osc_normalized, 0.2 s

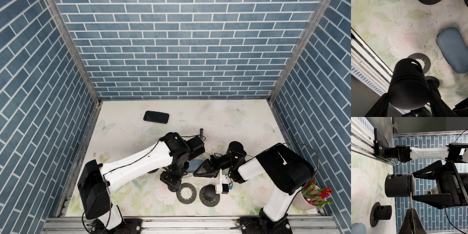R 172 -25 156, -38 93 0, 0 0 100, 2. L 146 66 172, -1 4 -100, 84 -54 -3, 56. Camera -130 62 889, 64 0 -77, -1 -100 0

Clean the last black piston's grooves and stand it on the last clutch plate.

[-0.003, -0.002, 0.000, 0.000, 0.000, 0.000, 1.00, 0.002, -0.001, 0.000, -0.005, 0.000, 0.000, 0.67]
